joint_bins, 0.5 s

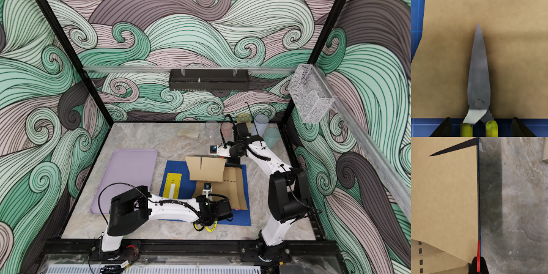R joints 14 99 75 -42 -18 -73, 380 -156 134, 31 40 -86, 95 -6 32, 2. L joints -76 118 77 -40 -29 -71, 172 -66 28, 51 -2 -86, -5 -100 -1, 55. Camera -127 -68 887, 65 1 -76, 1 -100 0

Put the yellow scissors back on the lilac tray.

128 128 128 128 128 128 0 128 128 128 128 127 127 145
